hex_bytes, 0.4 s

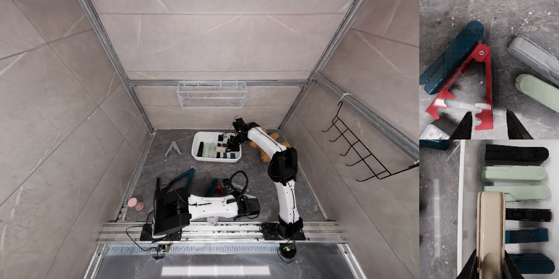R 117 680 486, -49 87 4, 8 0 100, 26. L 89 725 188, -11 87 48, 98 2 20, 36. Camera 801, 0 76 64, 100 0 0

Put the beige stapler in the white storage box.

8068017FE8027FA80AFFF7FE8007F87F97FC7FE9C3
